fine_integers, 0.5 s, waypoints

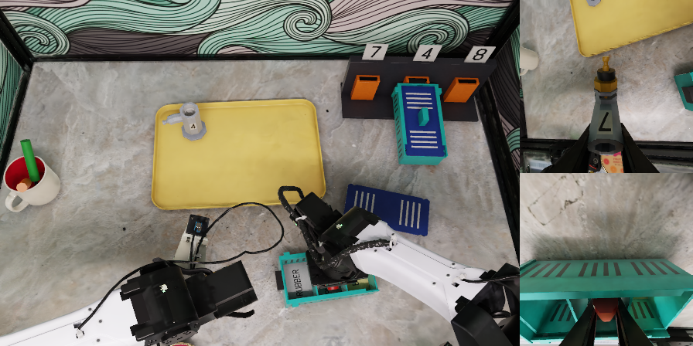R 192 -140 35, -3 -2 -100, 14 -99 2, 24. L 164 125 158, 46 13 -88, -14 -96 -22, 36. Camera 3 2 901, 43 -1 -90, 0 -100 0
19228,-13982,3507,31113,2184,-430,2359,16409,12516,15752,-28642,2867,-6726,3594

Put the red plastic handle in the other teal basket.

19486,-13688,3483,31218,2144,-229,3883,16410,12514,15750,-28626,2863,-6733,0
